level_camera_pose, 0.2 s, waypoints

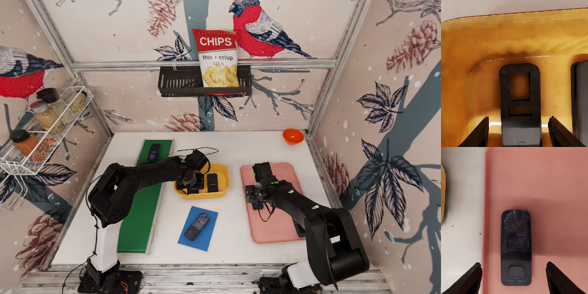R 146 780 451, -5 88 47, 100 1 8, 66. L -137 814 518, -2 94 34, 100 0 5, 61. Camera 847, -1 74 68, 100 1 0
R537695363495588547600501508066 L466704380498594534600500505061

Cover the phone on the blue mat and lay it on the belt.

L466705380499594534600500504062
